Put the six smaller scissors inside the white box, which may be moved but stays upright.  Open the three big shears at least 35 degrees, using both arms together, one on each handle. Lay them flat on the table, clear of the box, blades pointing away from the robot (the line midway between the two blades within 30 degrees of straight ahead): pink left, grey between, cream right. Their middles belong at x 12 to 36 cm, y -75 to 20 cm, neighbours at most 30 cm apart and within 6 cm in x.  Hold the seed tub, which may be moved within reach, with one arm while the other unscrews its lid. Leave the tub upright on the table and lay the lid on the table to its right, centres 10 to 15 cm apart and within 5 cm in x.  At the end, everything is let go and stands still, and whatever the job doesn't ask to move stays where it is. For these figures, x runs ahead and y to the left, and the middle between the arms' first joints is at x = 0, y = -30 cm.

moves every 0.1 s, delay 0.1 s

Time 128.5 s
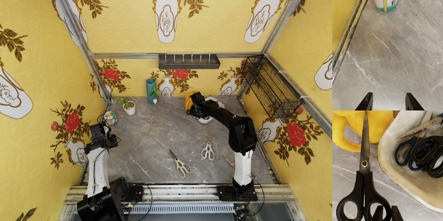C551 R554697403499589546594516471009 L419689342483583554596502527038

R542495519498515497492
R536494515499513497492
R537494515499513497492
R538495514498513497492
R542495518498514497492
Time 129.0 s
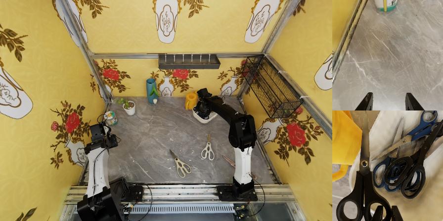C551 R567698410506589545589515457009 L419689342483583554596502527038

R537496513498512497492
R531507508498510497492
R522515504498507497492
R517519505498506497492
R513517506499505498492
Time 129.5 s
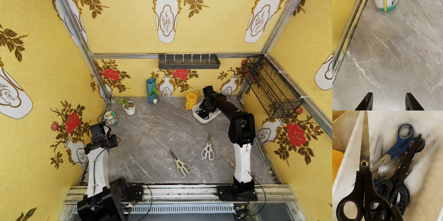C551 R578701416512590542584514447009 L419689342483583554596502527038

R509514505500504498492
R509510504501503498492
R508508503502503498492
R507509501501503498492
R508508500500502497492
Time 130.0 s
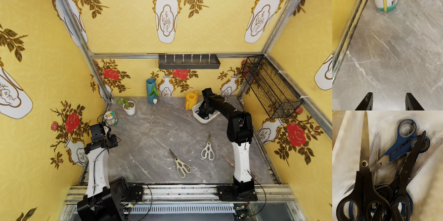C551 R579707417512590542583514446009 L419689342483583554596502527038

R507507500500502497492
R508508500500502497492
R508509499499502497492
R508509499499502497492
R508509498499502497492
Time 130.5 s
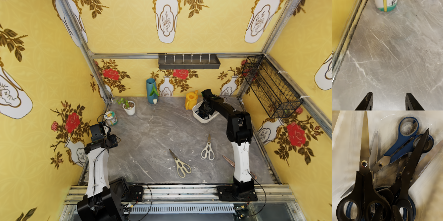C551 R579709418512590542583514446009 L419689342483583554596502527038

R508506498499502497492
R508506497499502497492
R508506495498502497492
R508506495498502497492
R508506494497502497492
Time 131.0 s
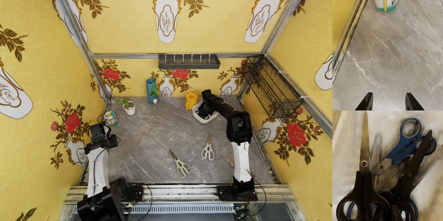C551 R579710419512589544583515446009 L419689342483583554596502527038

R508506494497502497492
R508506494497502497492
R507505494497502498492
R505505494497501498492
R504505495497501499492
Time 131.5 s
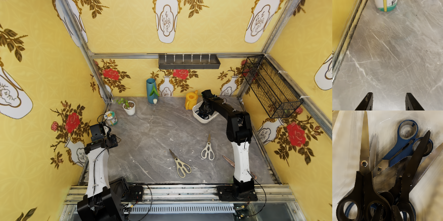C551 R580710419514589544582514445009 L419689342483583554596502527038

R503504495497500499492
R502504495
R501504495
R501504496
R501504496
R501503497
R500503497
R500503497
R500503497
R500503497
R500503498
R500503498
R500503498
R500502498
R500502498
R500502498
R500502498
R500502498
R500502498
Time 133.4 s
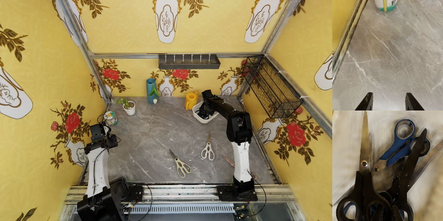C551 R581710419515589543582513444009 L419689342483583554596502527038

R500502499
R500502499
R500502499
R500502499
R500502499
R500502499499500500514 L513501508502503499500
R500502499499500500512 L525502516503506499500
R500502499499500500510 L529503519504506499500
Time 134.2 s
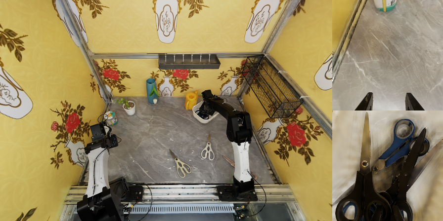C551 R581711418516589542582512444015 L421689343484582555597502524038

R495492500 L530505521504505499500
R494486497 L529506522505503499500
R493480494 L533506525505504499500
R493480494 L522504519505502499500
R492469486 L521503520505501499500
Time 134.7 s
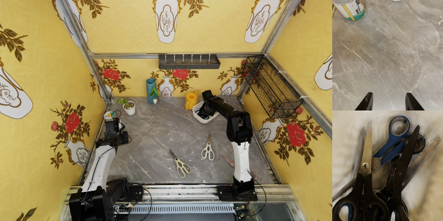C551 R582711417517590540582510443020 L436691351494580559599500511038

R490458481503499502500 L524502522506502499500
R487447477504499503500 L532504526506504500500
R485445490508498504500 L524503520505503499500
R486446489510497507500 L522501521506502499500
R489453483510496510500 L524499523507503499500
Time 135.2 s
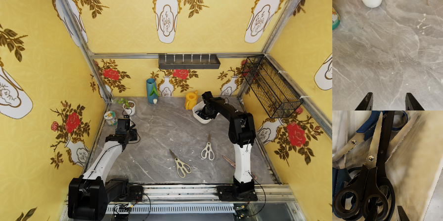C551 R582709405519594530582502443020 L447693358499578563600499503038

R491457475510494511500 L532500528508505499500
R489459488511495510500 L525499523507503499500
R489463489511494511500 L525495525508503499500
R491468488511493512500 L528492528509503499500
R493472477509491513500 L535493532509505499500
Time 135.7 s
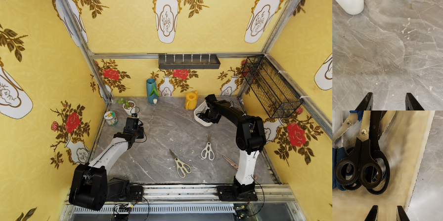C551 R581705392511596527584506446020 L458696365504576565600499495038

R493472483508493511500 L527491527508504498500
R492476483507492511500 L526490528509504498500
R491475485508492512500 L529490529510504498500
R492475479508491513500 L536492533510506498500
R491469493512493511500 L529493526508505498500
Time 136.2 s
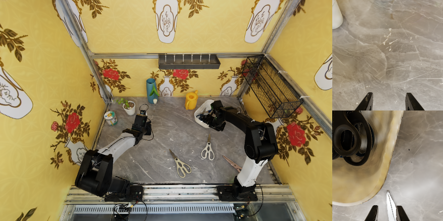C551 R583708375501598518587508451020 L470697373510572569599499486038

R490468494513492511500 L528491527508504498500
R491471491513491512500 L531490529509505498500
R493475482511491513500 L539492532509507498500
R493473494513493511500 L530494525508506498500
R491473495513492511500 L529494524508506498500
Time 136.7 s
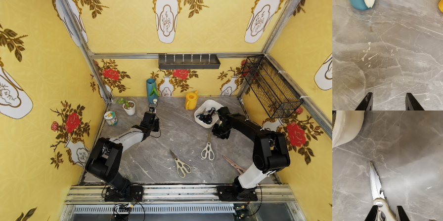C551 R584708360491599512588513455020 L483698382517568571598498478038

R491476491512491511500 L532493526508507498500
R493479481510490512500 L540493531509509498500
R493477491511492510500 L534494524508508498500
R493477492512492511500 L533495523507508499500
R493480489511491511500 L534495525507508499500
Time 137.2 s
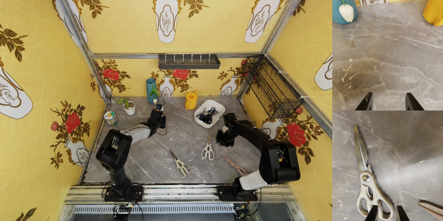C551 R585708348481598506590520460020 L494699390523564573596499471038

R495483479510491512500 L542495530508510498500
R493481490511492510500 L533496522507508498500
R493482490511491510500 L533497520507508498500
R493484488511490510500 L535497522507509499500
R496486480510490511500 L543496528508510498500
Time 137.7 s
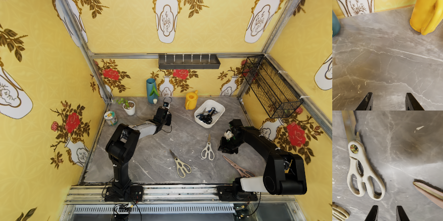C551 R586708335472596501590526464020 L505700398530560575593500463038

R495485489510492509500 L535497521506509499500
R493484503512494507500 L534498520506509499500
R492485514513495505500 L536499521506509499500
R493486518514496504500 L540499525507510498500
R494486519514497503500 L534501518505509499500
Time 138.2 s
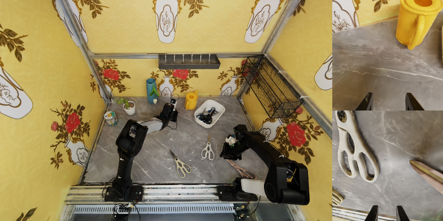C551 R586708326466594496590531468020 L518700407537555575589501455038

R495486519514498503500 L529502514504508499500
R496487519513499502500 L526500513504507499500
R497491516510499502500 L525500513504506499500
R498495512506499501500 L522503510503506500500
R499497508504500500500 L519504507503506500500
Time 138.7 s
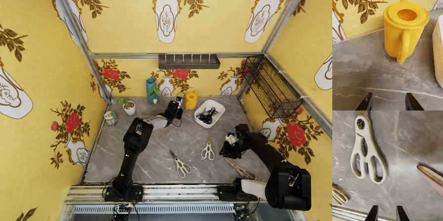C551 R585705329463593504589536473020 L527700413543551575586502449038

R500497505 L516504507502505500500
R501498503 L515504506502505500500
R501498502 L515503506502504500500
R501498501 L515504505502504500500
R501498501 L514505504501504500500
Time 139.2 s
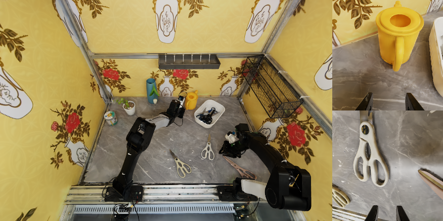C551 R584704330463593506589537474020 L531700416545549574584503446038

L511505503501504500500
L509505501500503500500
L507505501500503501500
L506505501
L506506500
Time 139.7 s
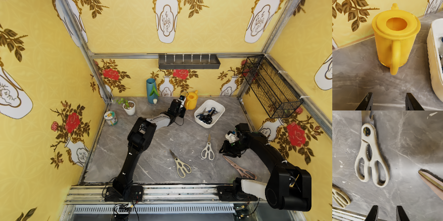C551 R584704331463593507589537474020 L533700417547548574584503445038

L506507499
L505507499
L504503500
L502500500
L501497501
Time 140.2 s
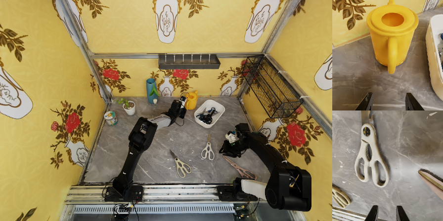C551 R585704331463593507589537474020 L534702417548549573582504443038

L500498501
L500498501
hold
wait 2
L508504511
L515508519
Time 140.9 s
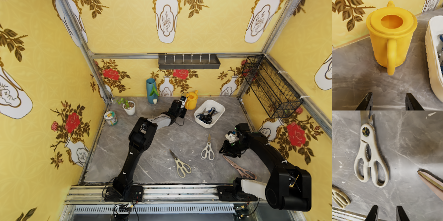C551 R585704331464593507589537474020 L535701417548549573582504443038

L516510520
L513517515
L509518511497500502500
L508515512
L505512508
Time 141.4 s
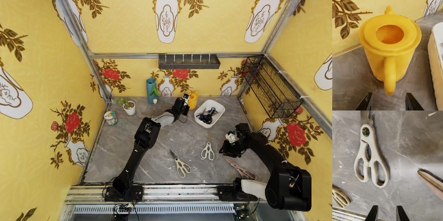C551 R585704331464593507589537474020 L541704425549547573582504443038

L504511506
L503510505
L503509505
L502509504
L502510503
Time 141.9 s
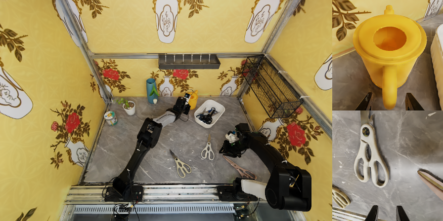C551 R585704331464593507589537474020 L543706428549547573582504443038

L503510504
L502510504
L502510503
L500509501
L500507500
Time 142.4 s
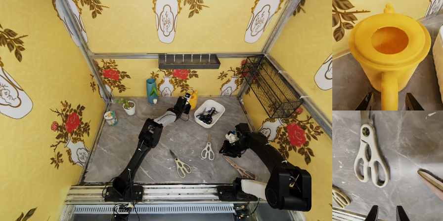C551 R585704331464593507589537474020 L545707430549548573582504443038

L499506500
L499505500
L500505500
L499505500
L499505500
L499504500
